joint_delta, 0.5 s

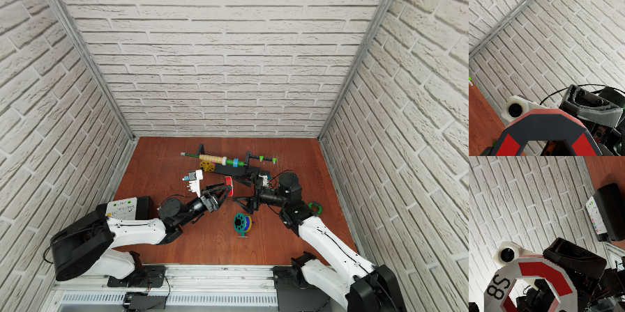R joints 25 57 32 16 -49 101, 231 -62 272, 29 95 -11, -35 -1 -94, 93. L joints -52 83 26 72 6 -52, 234 -29 281, 51 -83 24, -64 -17 75, 66. Camera -112 -58 881, 63 0 -78, 1 -100 0

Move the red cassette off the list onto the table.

R534538519544530516500 L500500500500500500493
